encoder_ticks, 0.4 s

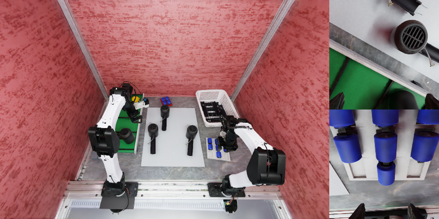R joints -3 85 60 -75 -1 4, 204 -311 94, -17 2 -99, -13 -99 0, 45. L joints -5 111 112 -84 15 54, 381 228 197, 10 -27 -96, -87 -50 5, 90. Camera -119 57 893, 63 0 -78, 0 -100 1
2015,3016,2736,1193,2032,2098,45,1996,3306,3322,1095,2220,2660,90

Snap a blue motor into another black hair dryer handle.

2015,3016,2736,1193,2032,2098,45,1911,3435,3404,1013,2248,3100,91
